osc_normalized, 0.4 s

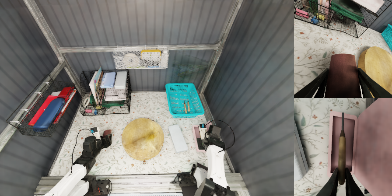R 180 -410 72, 36 -21 -91, -8 -98 20, 14. L 281 244 86, 82 -18 -54, 0 -95 32, 66. Camera -100 -36 899, 65 -3 -76, -8 -100 -3

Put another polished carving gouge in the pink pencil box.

[-0.001, -0.018, -0.019, 0.001, 0.003, -0.015, 1.00, 0.000, 0.000, 0.000, 0.000, 0.000, 0.000, -0.12]
